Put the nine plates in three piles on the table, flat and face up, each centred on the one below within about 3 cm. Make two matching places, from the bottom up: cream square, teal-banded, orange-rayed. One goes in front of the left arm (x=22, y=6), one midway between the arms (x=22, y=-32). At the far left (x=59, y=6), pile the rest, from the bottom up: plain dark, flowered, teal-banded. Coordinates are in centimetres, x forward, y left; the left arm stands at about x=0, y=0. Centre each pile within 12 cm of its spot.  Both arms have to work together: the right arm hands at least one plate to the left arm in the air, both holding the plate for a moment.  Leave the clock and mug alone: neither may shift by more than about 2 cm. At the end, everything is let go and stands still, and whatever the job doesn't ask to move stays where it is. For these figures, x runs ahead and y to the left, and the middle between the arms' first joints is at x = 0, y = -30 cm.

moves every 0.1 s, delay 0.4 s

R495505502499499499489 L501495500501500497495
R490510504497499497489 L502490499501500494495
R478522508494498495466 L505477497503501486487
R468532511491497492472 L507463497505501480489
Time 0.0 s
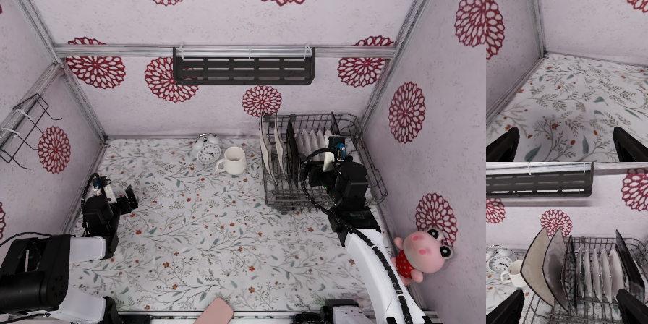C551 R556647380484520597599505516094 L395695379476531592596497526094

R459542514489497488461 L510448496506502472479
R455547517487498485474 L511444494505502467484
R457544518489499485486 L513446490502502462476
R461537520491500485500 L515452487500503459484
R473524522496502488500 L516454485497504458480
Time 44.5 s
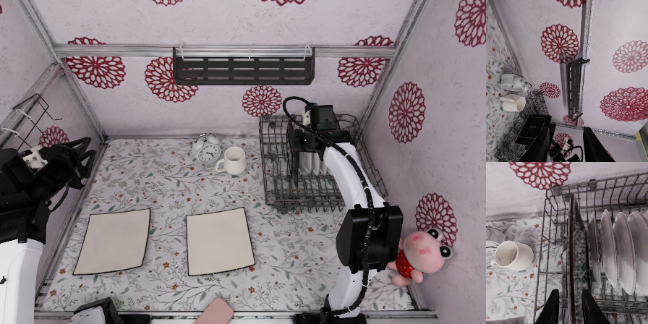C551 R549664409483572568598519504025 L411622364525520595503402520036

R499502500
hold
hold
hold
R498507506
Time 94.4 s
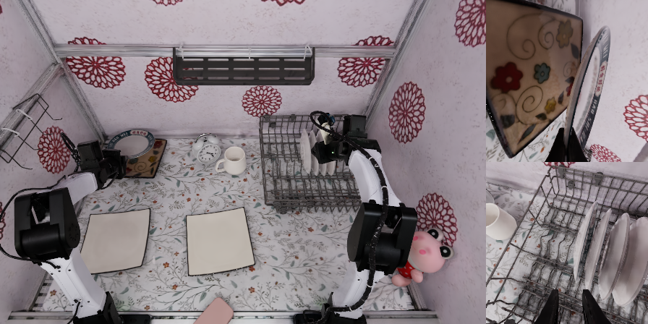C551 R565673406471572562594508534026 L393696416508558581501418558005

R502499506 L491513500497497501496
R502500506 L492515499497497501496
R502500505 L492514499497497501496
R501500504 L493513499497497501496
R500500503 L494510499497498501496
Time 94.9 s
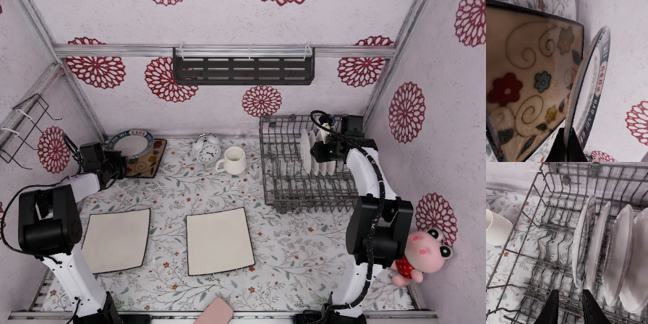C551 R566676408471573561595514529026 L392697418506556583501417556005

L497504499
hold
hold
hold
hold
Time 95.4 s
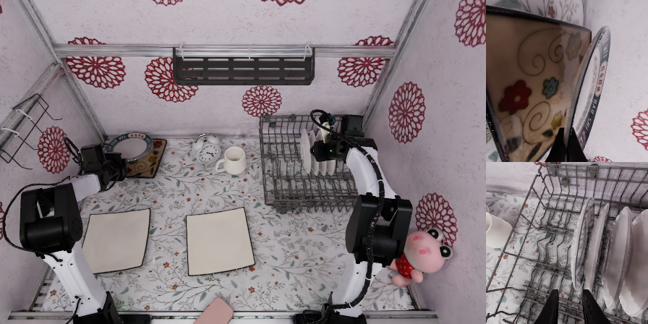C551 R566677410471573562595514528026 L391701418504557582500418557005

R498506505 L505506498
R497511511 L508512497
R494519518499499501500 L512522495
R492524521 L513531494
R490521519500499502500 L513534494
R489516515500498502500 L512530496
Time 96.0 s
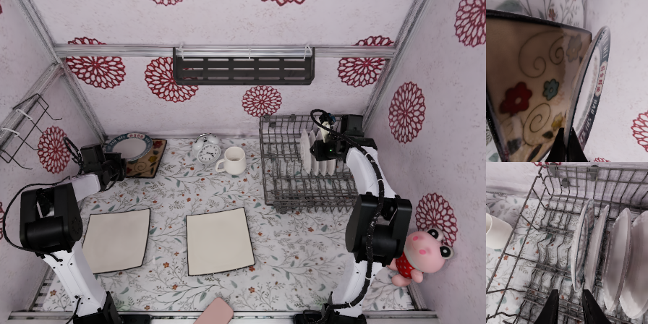C551 R566677411471573562595514528026 L390701418503558582500418558005

R492508511501496504500 L508517498
R496505509501495505500 L505507500
R498504506500494506489 L505504499501500500514
R499504503499494506489 L505506498500500499514
R501503500499496504494 L506508496499500499511
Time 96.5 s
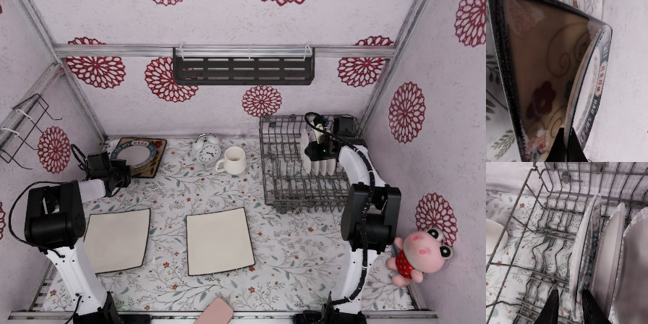C551 R563686417468573560594518529025 L392710416503560580501420560005

R499502496499497502500 L506511494497500499500
R500503495 L506513493496500498500
R501504495 L505513493496500499500
R500504495 L503511494496500499500
R500504495 L501508495
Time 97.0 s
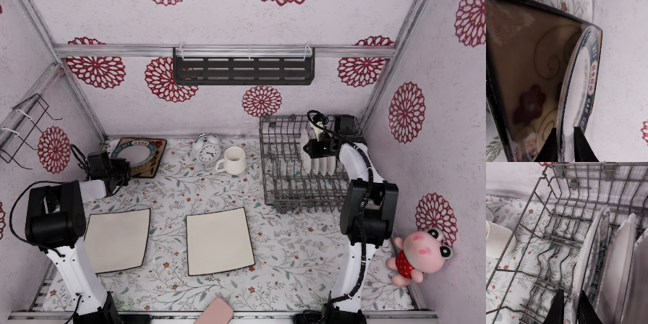C551 R562686421460570559591524534015 L392708418502556583501417556017

R500504496 L500506497
R500504496 L500506497
R500504496 L500505497
R500503497 L500505497
R500503498 L500504498
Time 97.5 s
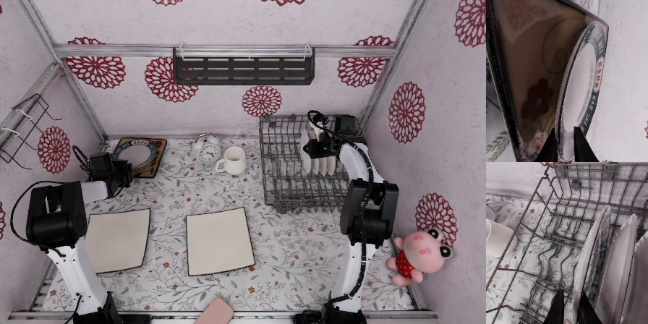C551 R562686420459569559590524535015 L393710417503557582501418557017

L500503499
L500502499
hold
hold
hold
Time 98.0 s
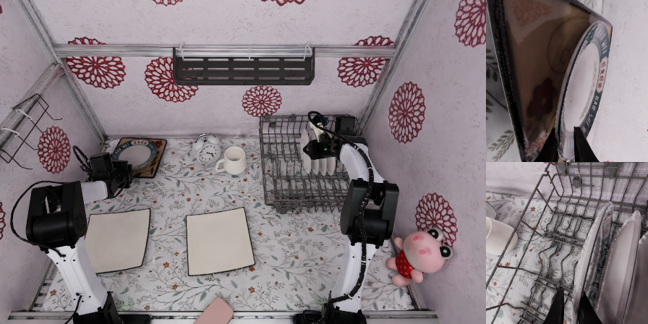C551 R562687420458570558590524536015 L393710416503558581500419558017

hold
R500500500500500500486
R500500500500500500486
R497499499
R497499500
R497499500
R498491500500499502496 L499498493
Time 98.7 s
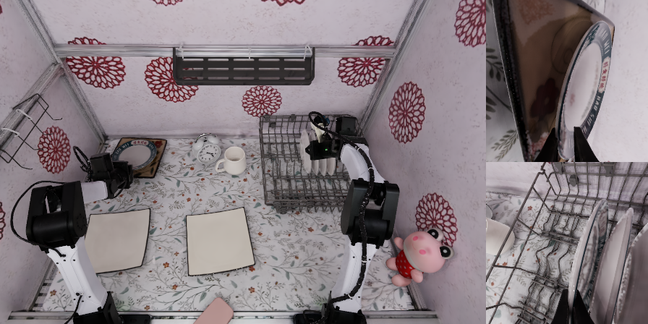C551 R563687419459571558591524534005 L393711416503559581500419559017

R499482500500499504496 L499496485
R498468500500499505496 L499501480
R496454500501499506496 L500501479
R492440499506498506496 L500501479
R490430499512498505496 L498502478
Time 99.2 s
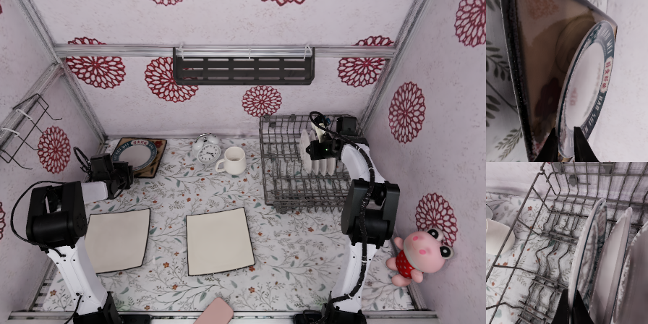C551 R563687419459571558591525534005 L394712414503560580500420560017

R487427490518498503496 L500488478498501499500
R485416481525497502496 L502475477497501499500
R476407468531496499496 L508453473500503499500
R471403463536494497496 L513429473505504499500
R456416464537489493496 L519416468508505499500
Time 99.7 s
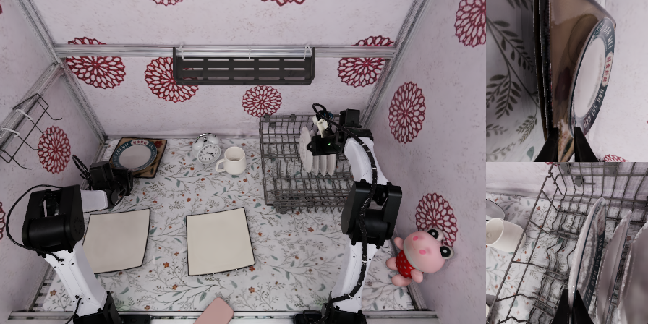C551 R562680417457572554590529533005 L394712409503556583501417556017

R446432467536484489496 L524416464508506498500
R437453473534480485496 L527423459507507497500
R435468477532478483496 L530430457506508496500
R437477482531478483496 L530432455506508496500
R438477484531479483496 L528432455507508496500
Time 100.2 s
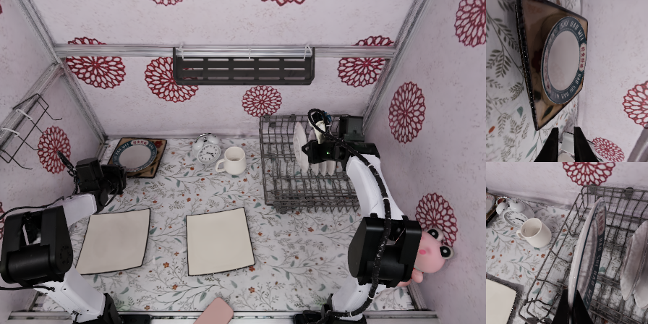C551 R550662398453561564587519546005 L397690399504551586502414551017

R438476486533479484496 L523429454507508496500
R436474486534478485496 L519424455509509496500
R436474487534478487496 L514421457510509497500
R435475488534479489496 L512424457510509497500
R434479489533479490496 L508437462508508497500
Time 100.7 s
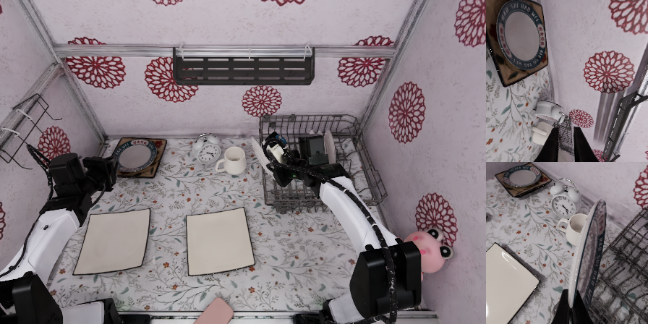C551 R520666382443561555566494575005 L405660384511538592504408538017

R432484490532479491496 L509448466506508497500
R430490492531480491496 L509464473504507497500
R429492492530480492496 L508474478503506498500
R428489492531481493496 L507483484502504498500
R425482493532480496496 L506486488502503499500
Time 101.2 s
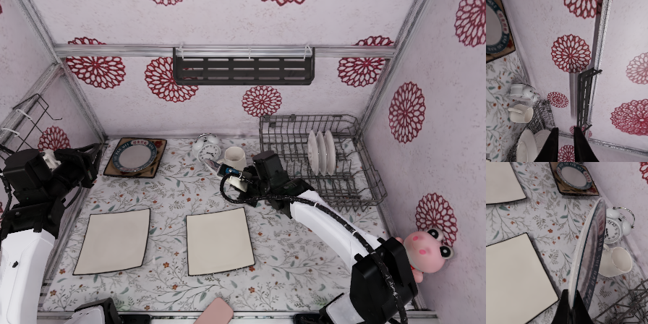C551 R495670368437562547533467588005 L408632372519524595504403524017

R421476494533480499496 L505487490502502500500
R419474494533480501496 L504486491503502500500
R419477492532480501497 L504485491503502500500
R419481491531480501496 L504485492503502500500
R419486490530481502497 L503486492503501500500
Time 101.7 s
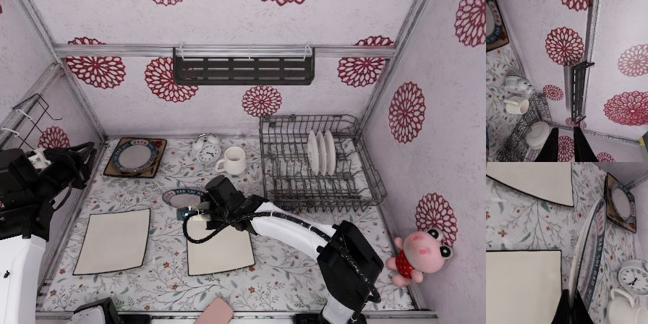C551 R466685353436569534487447584005 L410626367524522595503402522017

R419489489530481503497 L502491495
R424495489528482504497 L501497498
R429498491527483505497 L499501500
R442499498523488507497 L499502501
R452499504519492509497 L499502501
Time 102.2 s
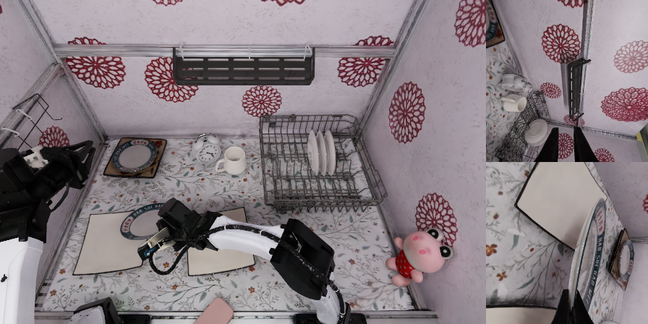C551 R439695340434570528454433558005 L411622365525520595503402519017

R465490511515497512497 L500501502
R472483516512500514496 L500501502
R480480516509502512496
R483479514507503511496
R485478514506503510497
